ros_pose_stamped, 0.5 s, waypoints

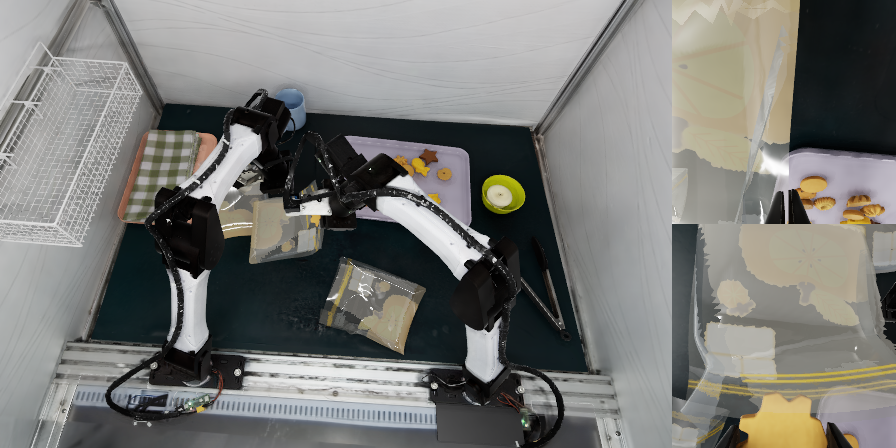R 311 51 180, 14 42 -90, 96 16 22, 43. L 405 141 126, 1 -26 -96, 100 6 -1, 2. Camera -117 14 961, 47 1 -88, 6 -100 2
right_pose: {position: {x: 0.3109, y: 0.0509, z: 0.1795}, orientation: {x: -0.615, y: -0.756, z: -0.210, w: 0.079}}
right_gripper: {position: 0.0427}
left_pose: {position: {x: 0.4045, y: 0.1410, z: 0.1261}, orientation: {x: 0.679, y: 0.722, z: -0.094, w: 0.094}}
left_gripper: {position: 0.0021}

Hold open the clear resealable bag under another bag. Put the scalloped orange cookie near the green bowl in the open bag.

right_pose: {position: {x: 0.3152, y: 0.0812, z: 0.1535}, orientation: {x: -0.600, y: -0.745, z: -0.261, w: 0.129}}
right_gripper: {position: 0.0398}
left_pose: {position: {x: 0.4036, y: 0.1406, z: 0.1264}, orientation: {x: 0.680, y: 0.721, z: -0.095, w: 0.094}}
left_gripper: {position: 0.0000}
